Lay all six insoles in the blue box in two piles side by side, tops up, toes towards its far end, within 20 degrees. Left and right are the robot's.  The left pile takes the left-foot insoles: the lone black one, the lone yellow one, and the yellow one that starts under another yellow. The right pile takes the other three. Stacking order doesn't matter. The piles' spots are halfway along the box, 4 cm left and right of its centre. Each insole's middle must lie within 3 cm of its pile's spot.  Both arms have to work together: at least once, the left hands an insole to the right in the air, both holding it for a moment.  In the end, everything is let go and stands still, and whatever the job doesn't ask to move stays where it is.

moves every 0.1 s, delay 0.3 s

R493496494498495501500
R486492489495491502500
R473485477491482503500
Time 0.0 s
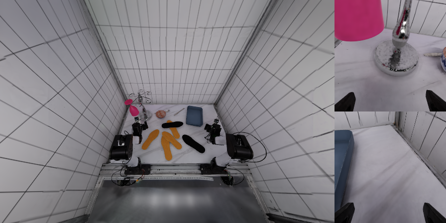C550 R613709376534545582593498463094 L432703383491538592598489514094

R462481469487475503500
R450490457480467503500
R442502449473461502500
R437511445469458500500
R435513442469456499500
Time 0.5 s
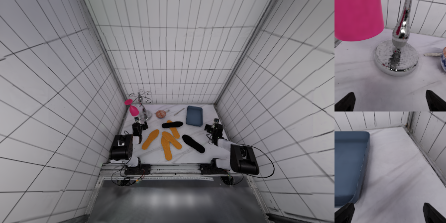C550 R606701371519549585598499478094 L432703383491538592598489514094

R432517439469455496500
R434518436471455494500
R441519439474458492500
R449519443478461491500
R460518452483468491500
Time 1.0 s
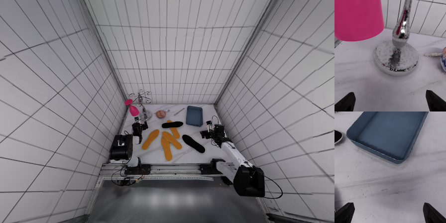C550 R584701354482573566596498528094 L432703383491538592598489514094

R467518460486473491500
R477513472490481493500
R485509480494486494500
R494503490497493496500
R498499495499496497500
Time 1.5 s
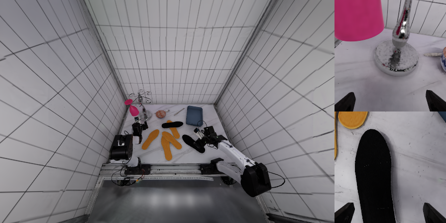C550 R565709335467589533573502568094 L432703383491538592598489514094

R500498498
R500498499
R500497499
R499496499
R499496499
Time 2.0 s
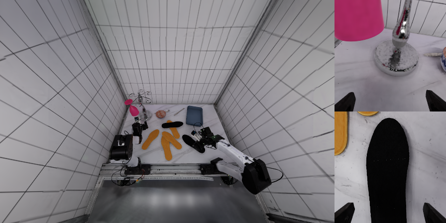C550 R562712332468591527568502574094 L432703383491538592598489514094

R499497500
hold
hold
hold
hold
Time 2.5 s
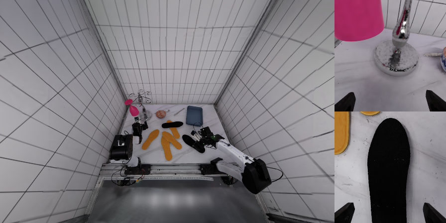C550 R562711332469591526567502575094 L432703383491538592598489514094

hold
R497509497
R494519494501499501500
R494528494
R496533495
R497527501
R498523504
